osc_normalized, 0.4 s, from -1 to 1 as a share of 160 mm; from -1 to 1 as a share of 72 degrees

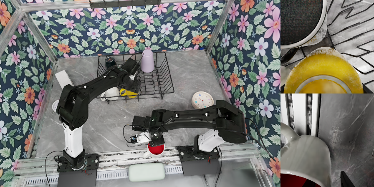R 71 -82 65, 0 0 -100, 99 14 0, 37. L 374 19 110, 36 -15 -92, -39 -92 0, 83. Camera -162 -8 885, 53 -3 -85, -8 -100 -2

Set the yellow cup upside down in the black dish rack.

[-0.007, -0.008, -0.010, -0.003, 0.001, 0.007, 0.23, -0.002, -0.002, 0.001, 0.000, 0.000, 0.000, 0.12]
